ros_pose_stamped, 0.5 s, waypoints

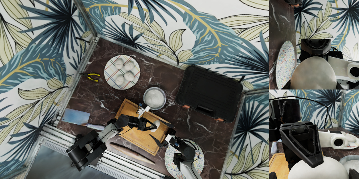R 287 -13 157, 19 98 1, 98 -19 2, 91. L 292 3 152, 21 -98 0, 0 0 100, 53. Camera 331 141 909, 14 6 -99, 42 -91 0
right_pose: {position: {x: 0.2871, y: -0.0133, z: 0.1570}, orientation: {x: -0.539, y: -0.453, z: -0.553, w: 0.447}}
right_gripper: {position: 0.0910}
left_pose: {position: {x: 0.2919, y: 0.0034, z: 0.1515}, orientation: {x: 0.702, y: 0.075, z: 0.074, w: 0.704}}
left_gripper: {position: 0.0525}

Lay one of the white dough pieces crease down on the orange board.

right_pose: {position: {x: 0.2950, y: -0.0033, z: 0.1525}, orientation: {x: -0.552, y: -0.442, z: -0.553, w: 0.440}}
left_pose: {position: {x: 0.2919, y: 0.0034, z: 0.1515}, orientation: {x: 0.702, y: 0.074, z: 0.075, w: 0.704}}
left_gripper: {position: 0.0418}
